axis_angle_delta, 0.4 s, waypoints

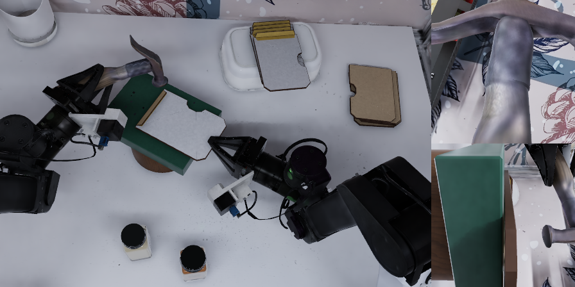R 350 -21 126, 49 87 -2, 1 1 100, 5. L 434 188 209, 81 -56 15, -3 -31 -95, 31. Camera -12 4 833, 45 -3 -89, 1 -100 4

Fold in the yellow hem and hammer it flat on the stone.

right position: 0.0 0.0 0.0; rotation: 0.65 -0.28 -0.70 0.1; gripper: 0.0
left position: -0.3 -0.1 0.8; rotation: 0.24 -0.90 -0.37 2.9; gripper: 0.1
